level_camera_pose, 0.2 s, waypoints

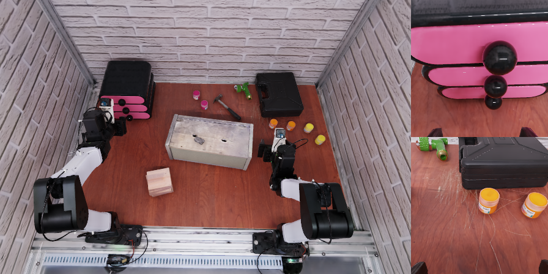R 295 886 460, 10 43 90, 99 -8 -7, 89. L -357 822 536, -2 53 85, 100 5 -1, 61. Camera 961, 1 88 48, 100 -1 0
R574721365510543590599492493089 L411706384498553585600505499061

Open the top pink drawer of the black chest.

L410696387501553585600500499060
